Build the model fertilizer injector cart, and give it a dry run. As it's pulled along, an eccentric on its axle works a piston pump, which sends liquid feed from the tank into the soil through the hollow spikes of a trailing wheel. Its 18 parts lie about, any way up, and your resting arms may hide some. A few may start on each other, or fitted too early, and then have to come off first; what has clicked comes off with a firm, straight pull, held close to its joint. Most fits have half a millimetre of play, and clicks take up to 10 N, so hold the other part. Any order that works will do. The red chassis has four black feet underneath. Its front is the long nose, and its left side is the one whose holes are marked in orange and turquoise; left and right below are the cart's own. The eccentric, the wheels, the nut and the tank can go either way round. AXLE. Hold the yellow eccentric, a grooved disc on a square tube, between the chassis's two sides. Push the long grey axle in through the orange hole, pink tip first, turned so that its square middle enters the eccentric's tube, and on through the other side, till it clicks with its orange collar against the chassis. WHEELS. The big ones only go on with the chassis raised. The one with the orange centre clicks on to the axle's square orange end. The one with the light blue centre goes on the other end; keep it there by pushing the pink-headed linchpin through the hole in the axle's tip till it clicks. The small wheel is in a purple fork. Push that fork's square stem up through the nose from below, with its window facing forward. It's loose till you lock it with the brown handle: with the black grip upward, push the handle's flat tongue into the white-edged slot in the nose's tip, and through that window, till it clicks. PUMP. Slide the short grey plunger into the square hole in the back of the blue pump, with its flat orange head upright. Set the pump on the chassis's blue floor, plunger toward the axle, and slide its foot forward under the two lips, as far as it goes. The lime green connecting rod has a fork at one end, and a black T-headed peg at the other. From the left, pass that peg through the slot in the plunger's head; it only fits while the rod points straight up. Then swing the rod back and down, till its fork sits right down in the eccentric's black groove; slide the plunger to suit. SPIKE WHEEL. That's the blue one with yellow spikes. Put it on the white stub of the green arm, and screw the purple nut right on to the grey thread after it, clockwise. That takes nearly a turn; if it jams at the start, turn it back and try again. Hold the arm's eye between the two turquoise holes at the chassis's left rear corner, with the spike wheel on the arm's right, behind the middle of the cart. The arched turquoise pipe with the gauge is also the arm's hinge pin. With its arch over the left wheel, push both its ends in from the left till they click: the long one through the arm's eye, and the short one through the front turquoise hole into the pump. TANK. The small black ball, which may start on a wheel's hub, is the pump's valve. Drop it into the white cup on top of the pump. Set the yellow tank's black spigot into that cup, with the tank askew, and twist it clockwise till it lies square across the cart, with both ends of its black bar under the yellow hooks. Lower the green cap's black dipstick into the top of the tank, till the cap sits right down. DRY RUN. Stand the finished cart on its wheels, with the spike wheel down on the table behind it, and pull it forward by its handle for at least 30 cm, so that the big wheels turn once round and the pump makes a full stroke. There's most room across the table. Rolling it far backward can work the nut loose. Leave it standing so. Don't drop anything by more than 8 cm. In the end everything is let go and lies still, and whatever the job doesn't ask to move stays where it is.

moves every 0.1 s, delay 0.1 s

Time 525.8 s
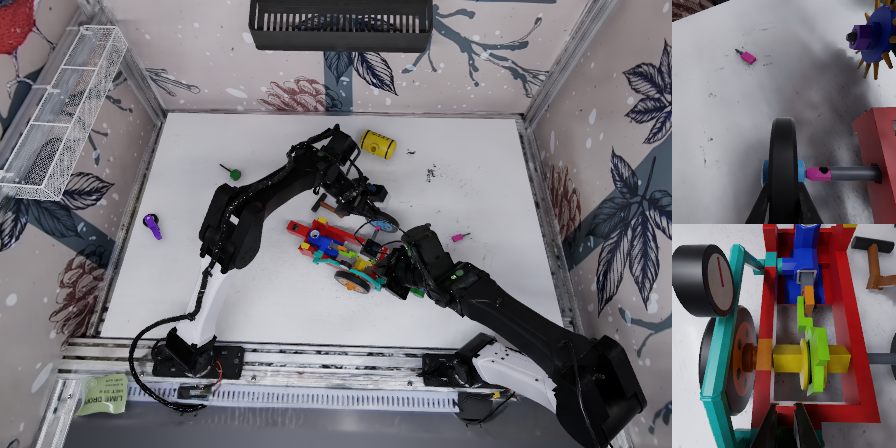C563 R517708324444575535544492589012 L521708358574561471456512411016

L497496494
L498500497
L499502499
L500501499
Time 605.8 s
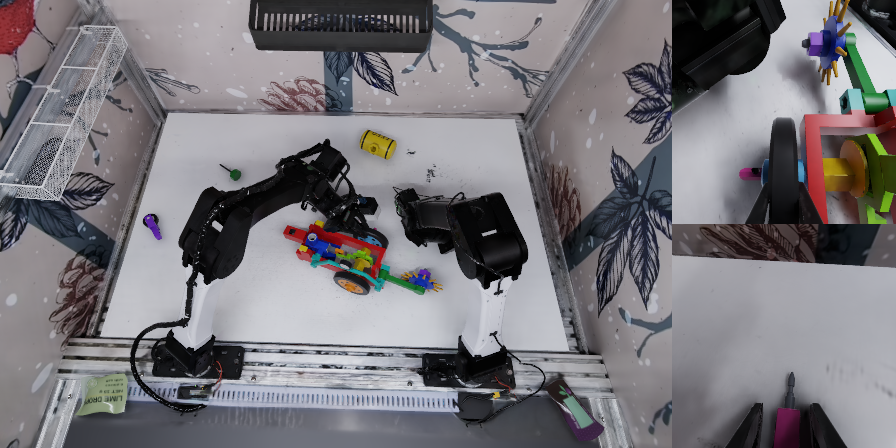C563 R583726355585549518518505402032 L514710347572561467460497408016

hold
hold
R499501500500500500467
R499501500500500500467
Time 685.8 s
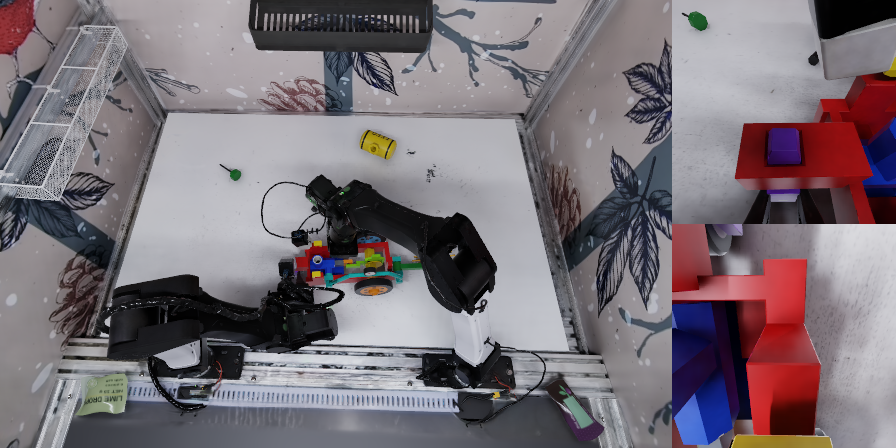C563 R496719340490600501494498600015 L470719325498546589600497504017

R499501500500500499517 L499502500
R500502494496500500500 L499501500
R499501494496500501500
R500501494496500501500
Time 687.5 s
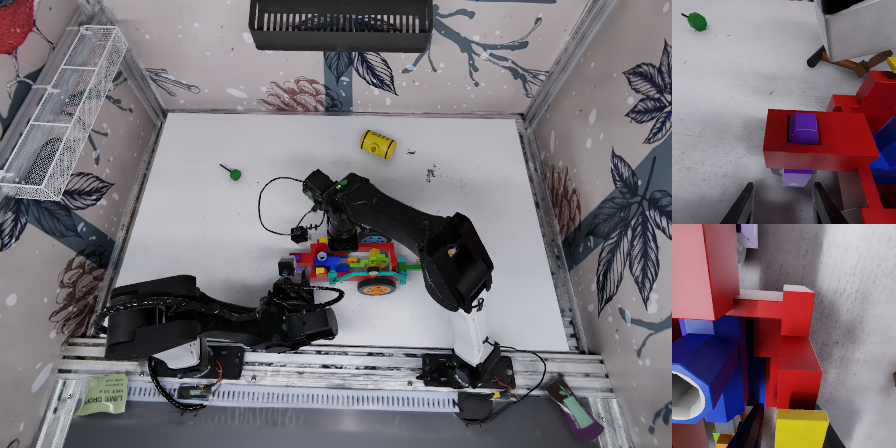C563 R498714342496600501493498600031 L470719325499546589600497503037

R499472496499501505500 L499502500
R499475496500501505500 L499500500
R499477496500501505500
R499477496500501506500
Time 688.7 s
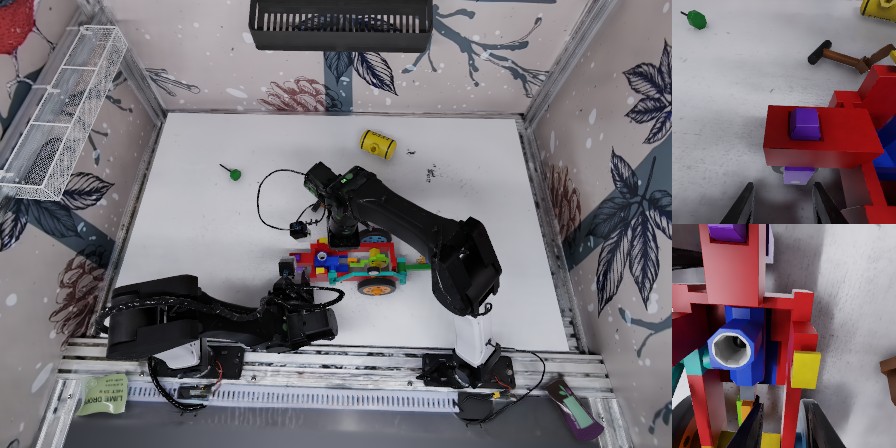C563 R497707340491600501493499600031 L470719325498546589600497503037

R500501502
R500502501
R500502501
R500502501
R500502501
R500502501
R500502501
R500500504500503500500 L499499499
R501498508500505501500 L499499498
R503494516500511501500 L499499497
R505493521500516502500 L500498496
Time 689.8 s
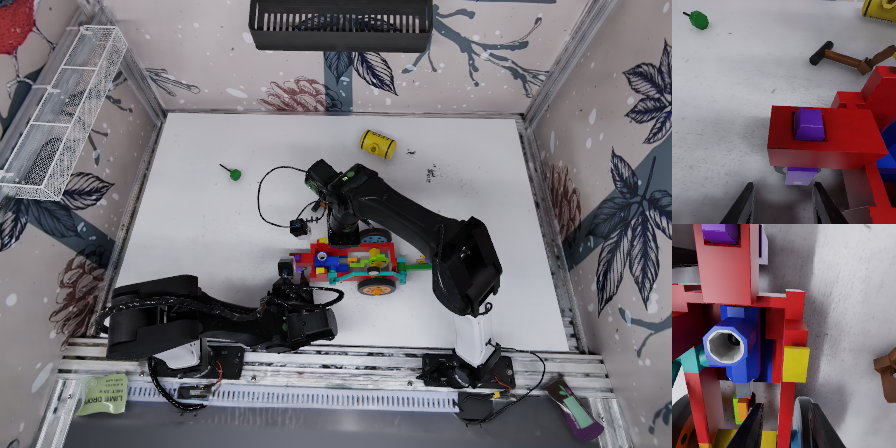C563 R497705343489599503495497600031 L469719325498546589600497504037

R506497526499520502496 L500497496
R508503528497523502500 L501497496
R507508529496525502500 L501496495
R507509529496526502500 L502494494
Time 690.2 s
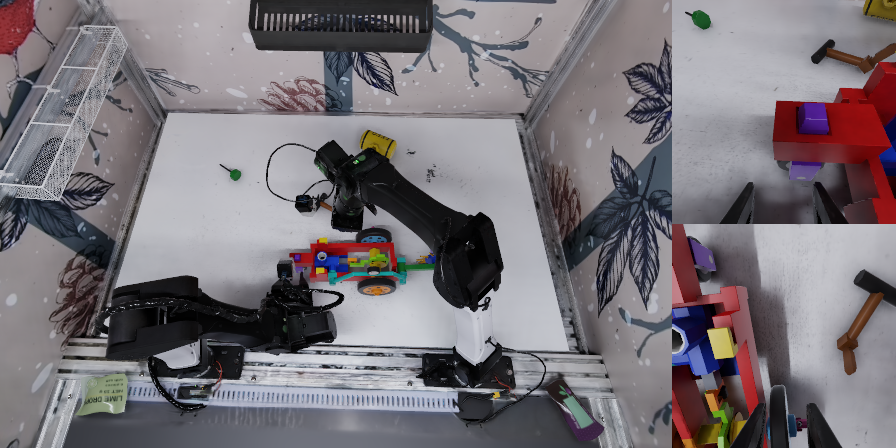C563 R500702353486599507516495599028 L469719324497546589600498504037

R506510529496526503500 L502493493
R505511529497526503500 L503492493
R504517528497525503500 L504490493
R503522527497523503500 L505489494501500497500
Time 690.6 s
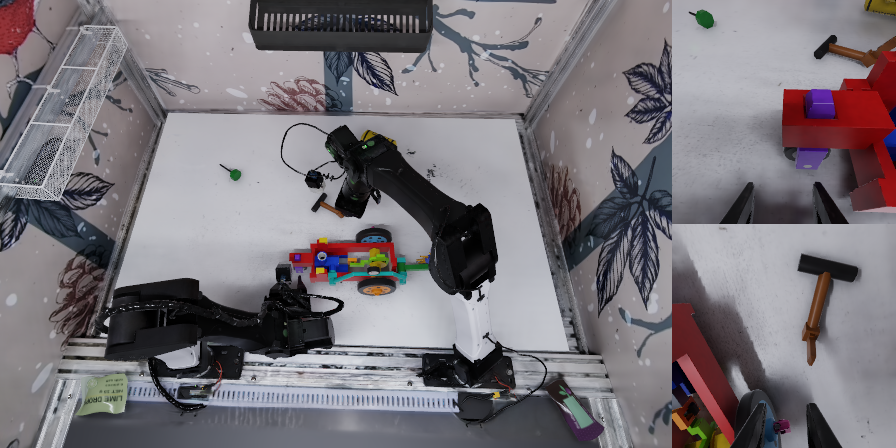C563 R503703362485598509540497592028 L467719322497546589600500504037

R499519518498516503500 L505488493501500496500
R497514511499510502500 L504488493501500497500
R495507505500506502500 L504487491500500497500
R494506503500504501500 L503486489500500497500
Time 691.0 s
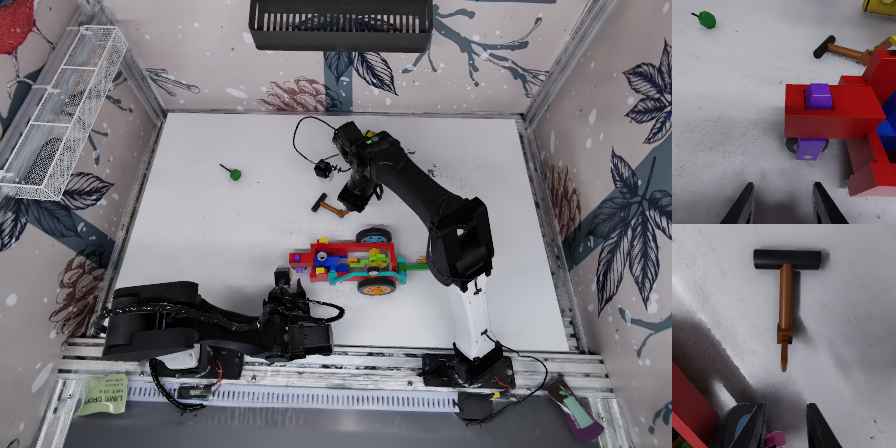C563 R505707366485598510551499586028 L467718320497546589600500503037

R495506502 L502485488500500497500
R495506501 L501486487
R496506501 L500486487
R496505500 L499487488
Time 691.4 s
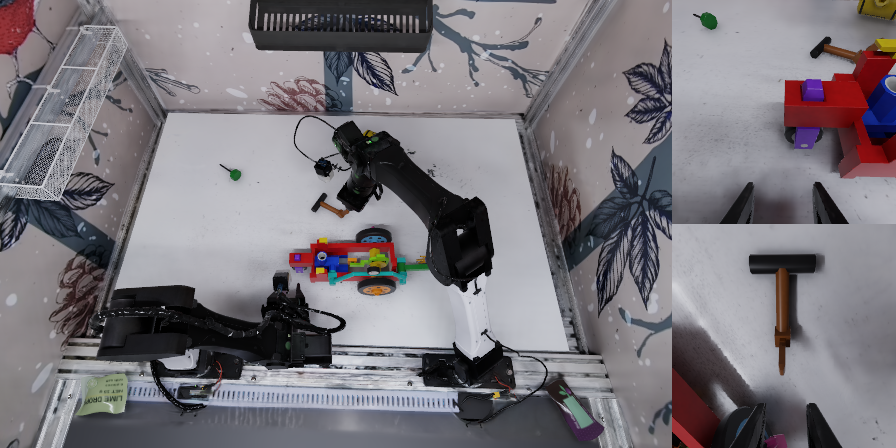C563 R505707367485598510554499584028 L468716316499546589600498502037

R497504499 L499488490
R498502499 L498489491
L499489491
L499490491
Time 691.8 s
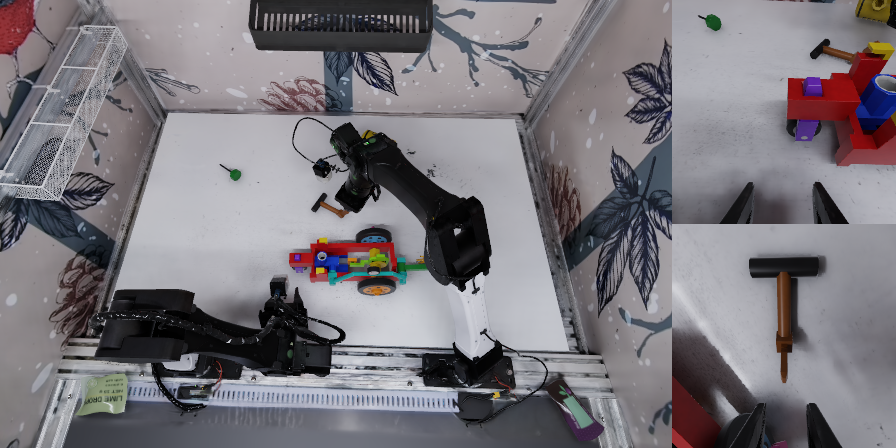C563 R504708367485598510554500584028 L467714313499545589600497503037

L499491491
L499492494
L500494496
L500496497
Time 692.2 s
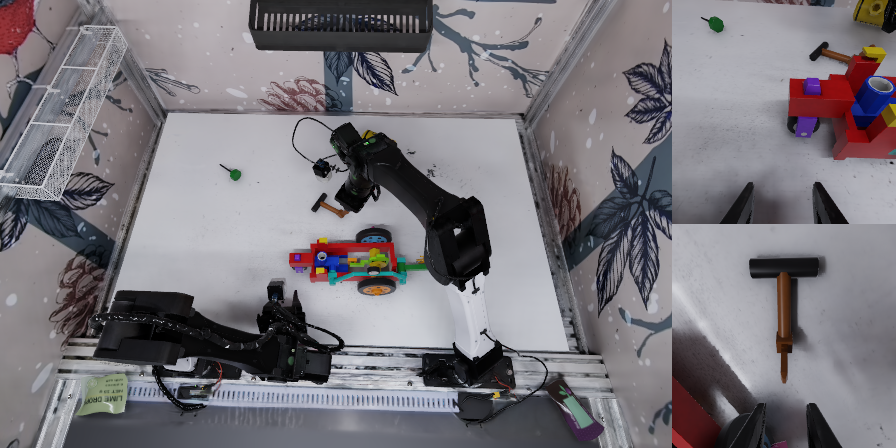C563 R504708367485598510554500584028 L466712311499545589600496503037

L501496498
L502496498
L502497498
L502497498
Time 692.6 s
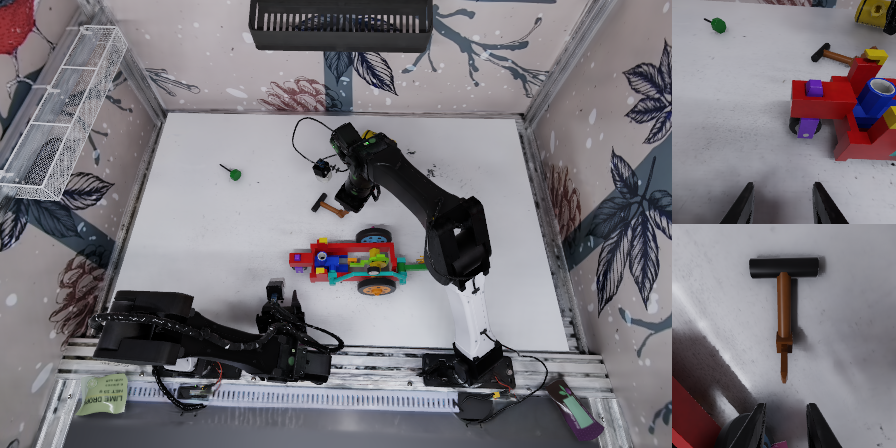C563 R504708367485598510554500584028 L466712311498545589600497503037

L501499498
hold
hold
hold
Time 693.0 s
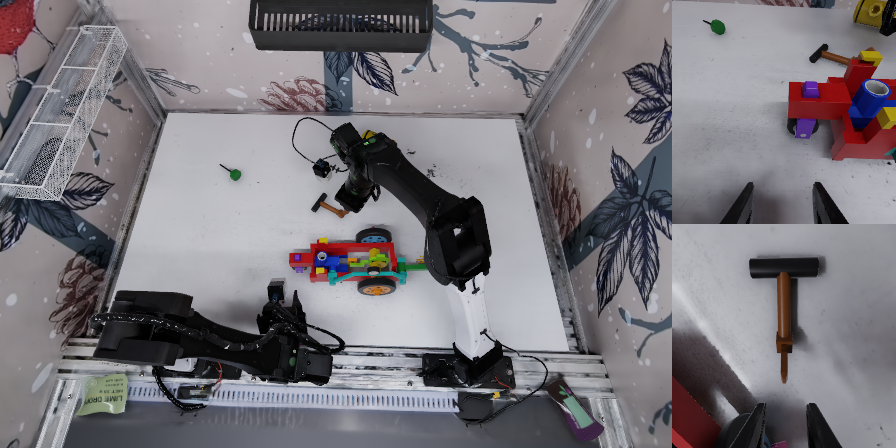C563 R504708367485598510554500584028 L467711311498545589600497503037

hold
hold
hold
hold
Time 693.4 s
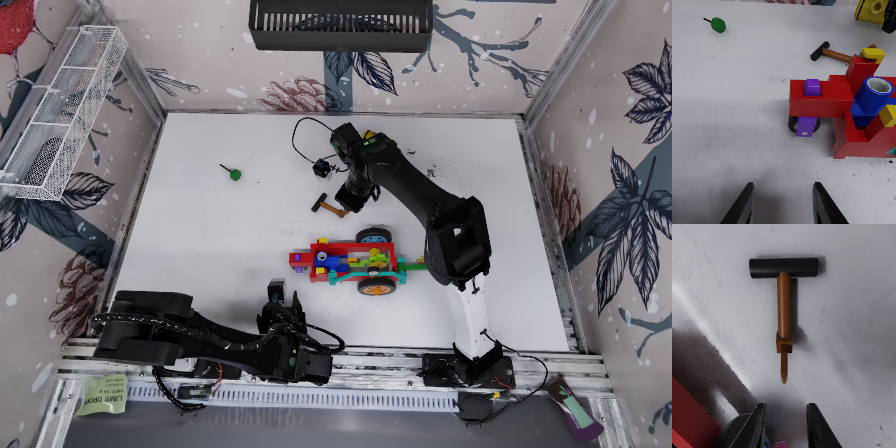C563 R504708367485598510554500584028 L466712310498546589600497503037

R499505500
R498510501
R497518502
R495522502
R495522502
R495515502
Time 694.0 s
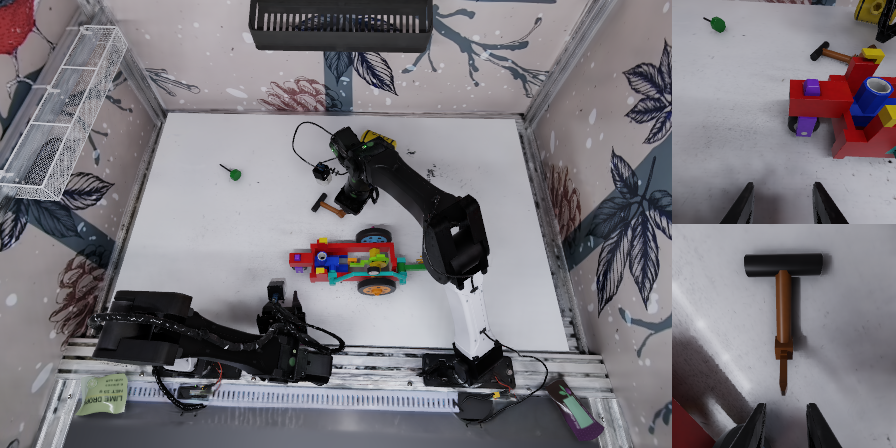C563 R503714367486599509554500584028 L467711310498546589600497503037

R495511502
R495509502
R495511501
R496513500
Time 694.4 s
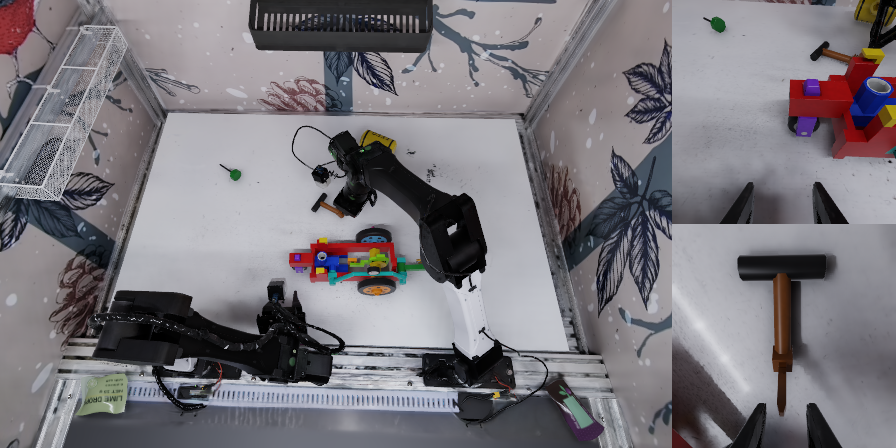C563 R503716368485598510553500585028 L467711310498546589600497503037

R496511500
R497510500
R496509501
R497508500
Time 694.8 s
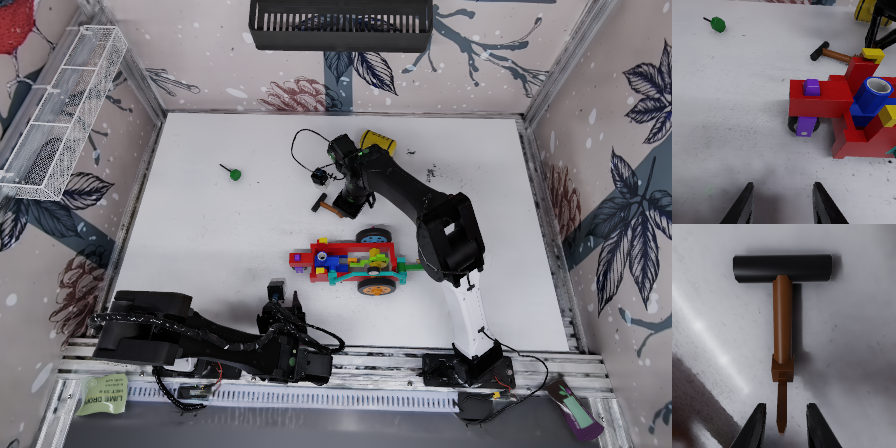C563 R502719368485598510553500585028 L467711310498546589600497503037

R498506499
R499504498
R499503499
R498502499
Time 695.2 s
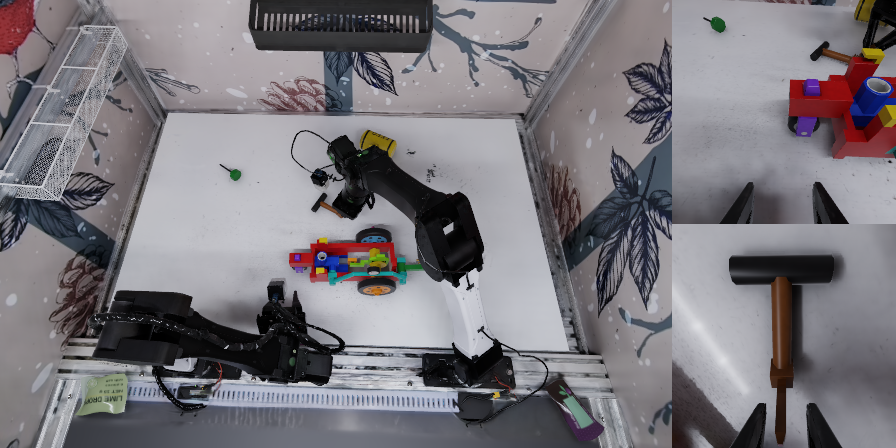C563 R502720369485598510553500585028 L467711310498546589600497503037

R498502499
R499502499
R499502499
R500502499
hold
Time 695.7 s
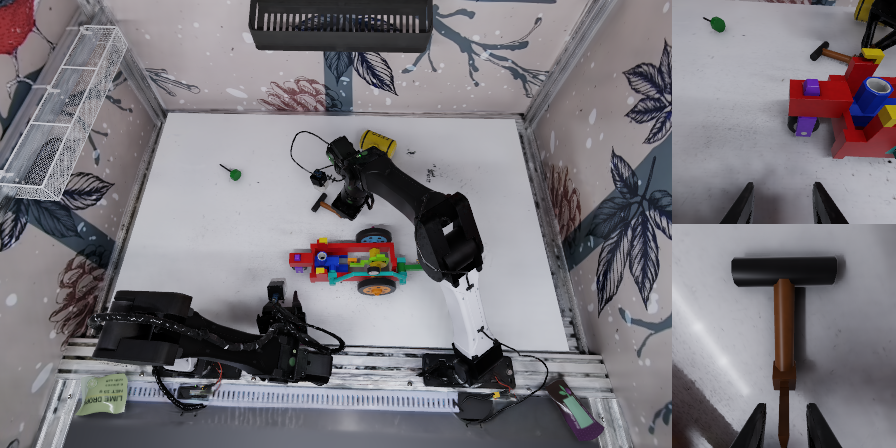C563 R501720368485598510553500585028 L467711310498546589600497503037

hold
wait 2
R500500500499499500472
R500500500499499500472
R500500500500499500490
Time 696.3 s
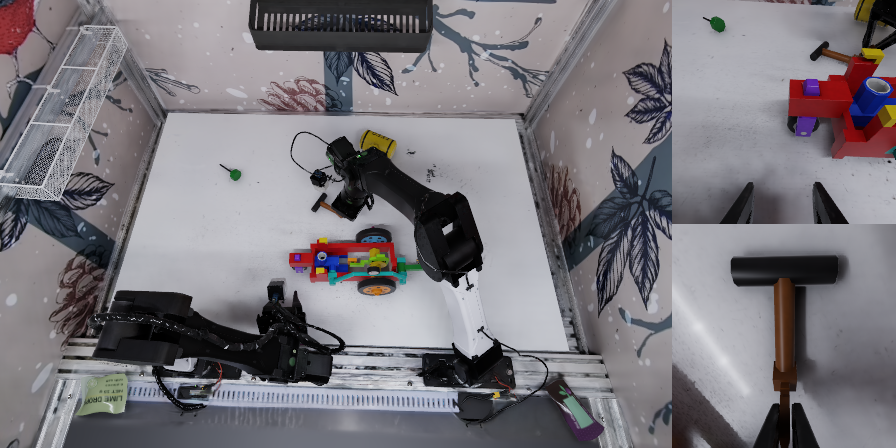C563 R501720368485598510554500584005 L467711310498546589600497503037

R500499501500500500496
R500499501500500500495
R500499501500500500495
hold
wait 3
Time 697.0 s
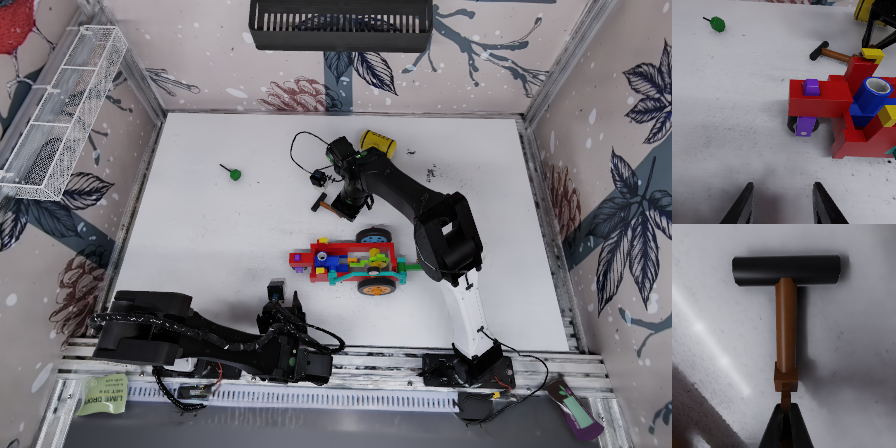C563 R501721368485598510554500584005 L467711310498546589600497503037

hold
R501494501 L496501502498498501500
R501488501 L492502505495496501500
R498478499502497504495 L484505509490493503500
R494471498504495508495 L477508513485491505500
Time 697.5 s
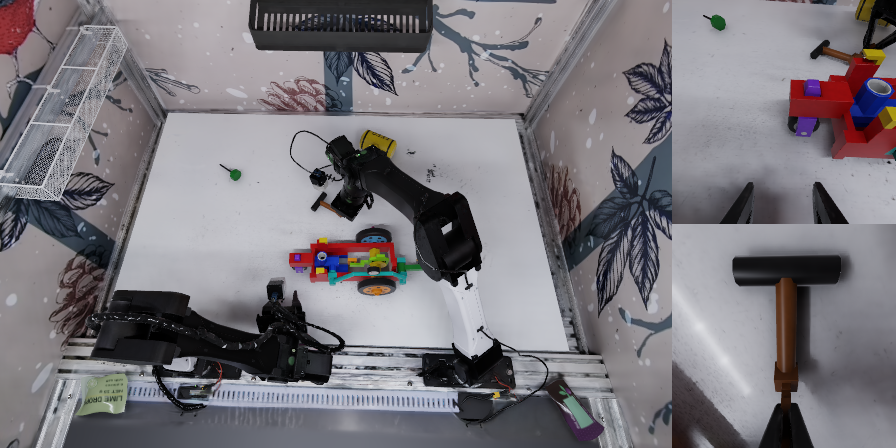C563 R501719369485598509553500585005 L466711311497548588600496506037

R489469494507492513495 L471512515481490508500
R485464493511490519495 L468516515478490509500
R481461494514488523495 L466518515476491510500
R475459499516487526495 L465518514475492510500
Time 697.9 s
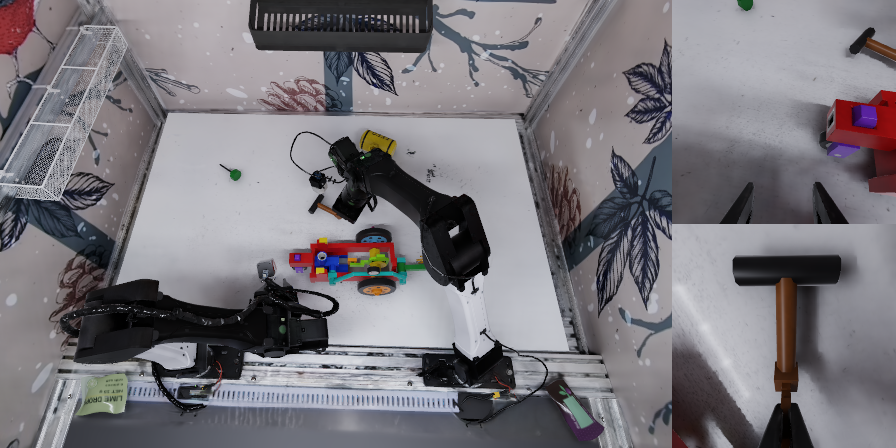C563 R500716364475596510547503588005 L457712319482562576598501522037

R473461502516487526495 L465514517475496507500
R473463503516487526495 L467509520475499503500
R478467503514489522495 L476506516480502501500
R479466502514490521495 L482500517483508497500
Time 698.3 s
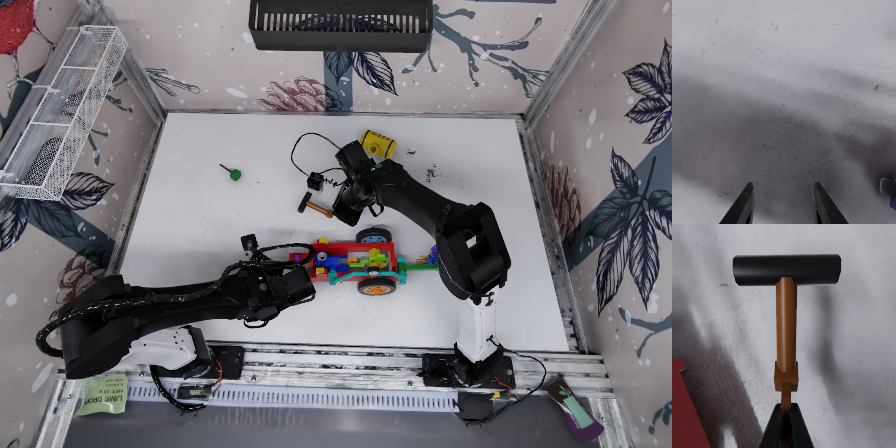C563 R494712363456588516536502593006 L445713327471575559594509533037

R479464502514490521495 L486495520485513494500
R482464502513490520495 L487491524488512491500
R481462501514490522495 L491485527491516488500
R481461501515489523495 L497482530493519486500
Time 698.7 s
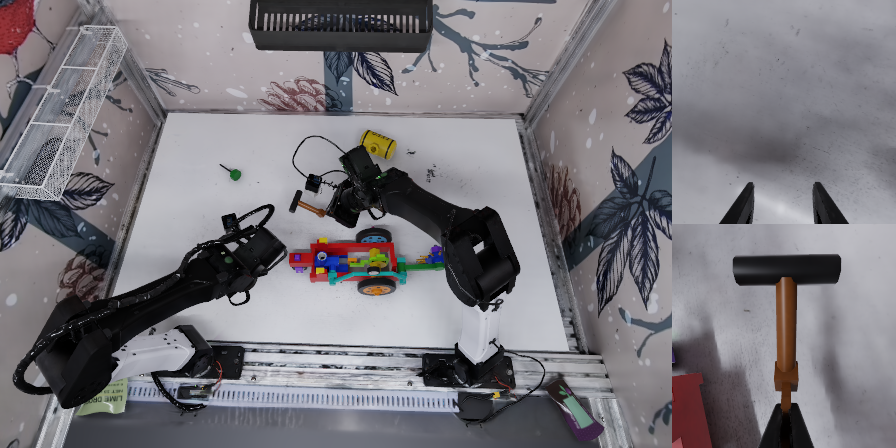C563 R489709362443580518528499596006 L437710333478584550596508528037

R484463500514491521495 L500482528495518486500
R481460500515490522495 L502479530497520484500
R480457499516489524495 L502478532498522483500
R484460499514490521495 L504482527499519485500
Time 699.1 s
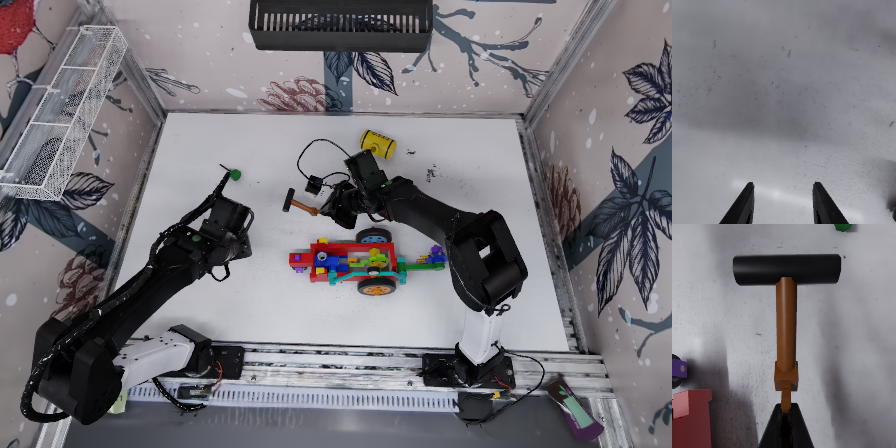C563 R485706361430569518521496598006 L433704342495589546598495519037

R483458498515489522495 L507482526501522486500
R482456498516488524495 L510483524501525486500
R481454495518487527495 L508481526503527485500
R480452494518486528495 L508479526506528486500
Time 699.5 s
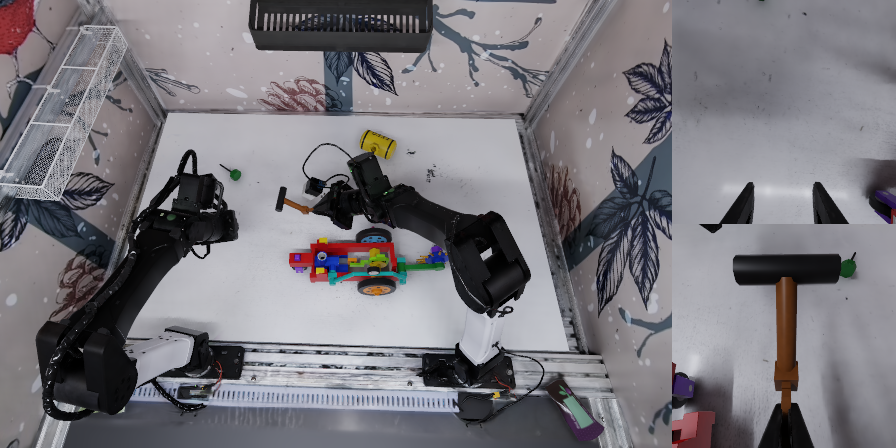C563 R481702360418555516513490599006 L431698349513589545599484505037

R480449494519486529495 L514481521508530487500
R480448494519486529495 L517483518510531488500
R487458495515490522495 L518484516512531490500
R493470496510493515495 L518484515513530491500
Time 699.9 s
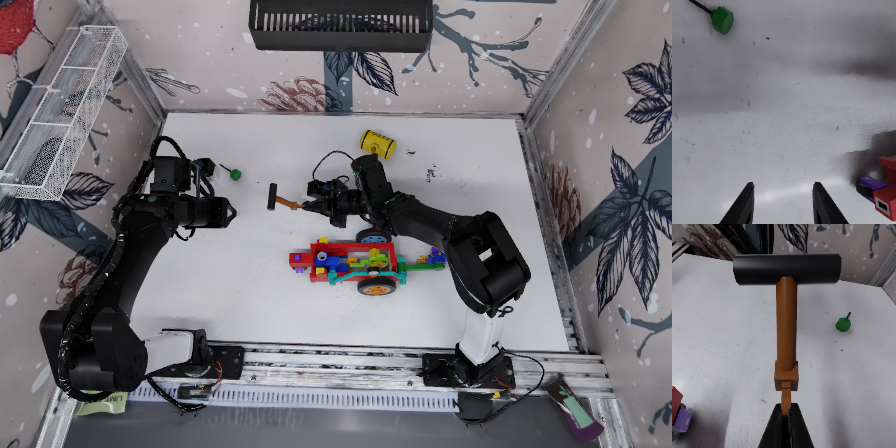C563 R475693359407534513505478597006 L432694354532584543595474480037

R497480497506496509495 L519484514515530492500
R499487497503498506495 L519484513516529492500
R500491497502499504495 L520485511517529492500
R501493498502499504495 L520485511519528493500
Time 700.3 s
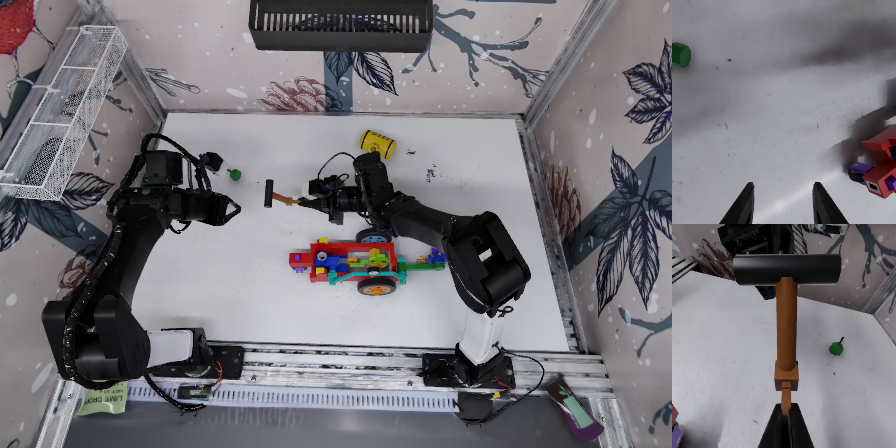C563 R474690359405529512504474597006 L436691356547578541585472456037

R501493498502499503495 L520485511520528493500
R501493499502500502495 L520485511521527494500
R501494500 L520486510522526494500
R501495500 L520486510523526494500
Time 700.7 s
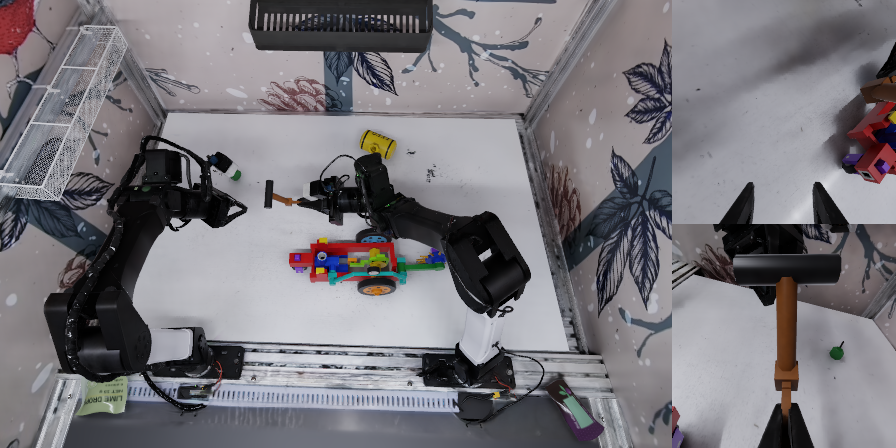C563 R474690358404527511504474596006 L441689356560571538571476434037

R501495500 L520486509523526494500
R501495500 L521489507522526494500
R501495500 L521489505522526494500
R501495500 L522488505522527494500
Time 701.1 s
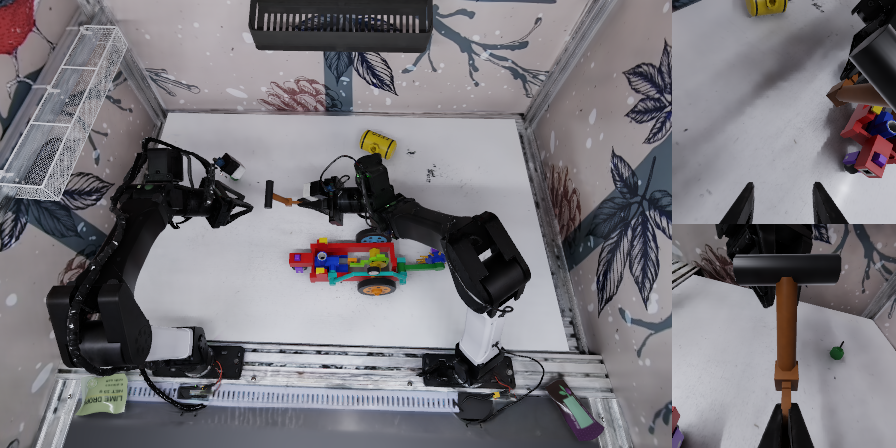C563 R474690358404526511504474596006 L445688356569563534554486417037

R501496501 L522488505522527494500
L523487504522527494500
L523487502522527494500
L523487500521527493500
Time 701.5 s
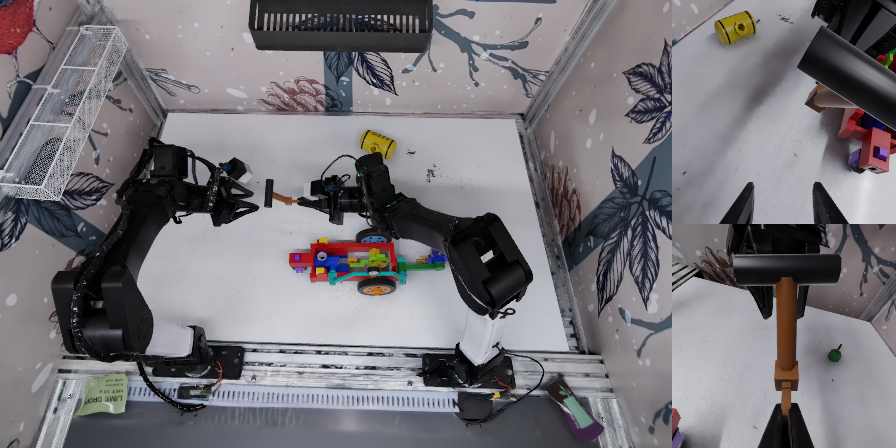C563 R474688358404526511504473596006 L450686357577557528534500406037

L517489500516520493500
L516490499514519493500
L515490498513517493500
L516490499513518493500
